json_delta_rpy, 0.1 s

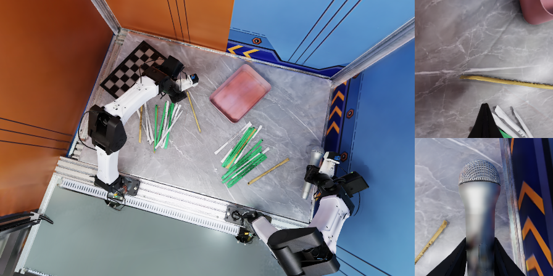R 282 -517 81, 48 -5 -88, -13 -99 -2, 34. L 471 129 55, 18 -23 -96, -76 -65 1, 0. Camera 164 -76 900, 16 4 -99, 25 -97 0

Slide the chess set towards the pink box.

{"right": {"grip": 0.29}, "left": {"position": {"x": -0.1, "y": 28.4, "z": 2.2}, "rotation": {"roll": 2.0, "pitch": 0.6, "yaw": -2.7}}}
